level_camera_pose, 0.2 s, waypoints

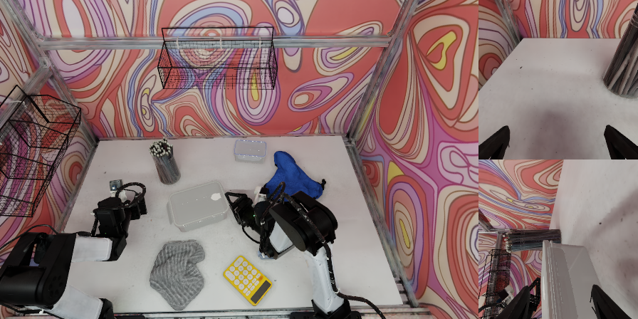R -38 842 502, -67 19 71, 19 98 -8, 58. L -401 815 498, -23 40 89, 97 9 21, 91. Camera 905, -1 77 63, 100 1 0
R490710375433519571519598492058 L400704374477540589597509521091

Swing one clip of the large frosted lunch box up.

R490711375434519573519598493057
